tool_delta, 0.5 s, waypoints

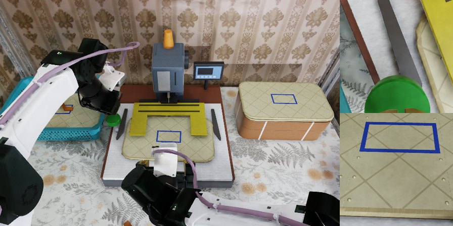R -21 587 331, 1 47 88, 100 -1 -1, 92. L -182 535 485, 14 93 33, 93 -1 -37, 0. Camera 704, -2 75 66, 100 2 0

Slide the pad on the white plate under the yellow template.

R457499520499500501501 L501500500500500500500
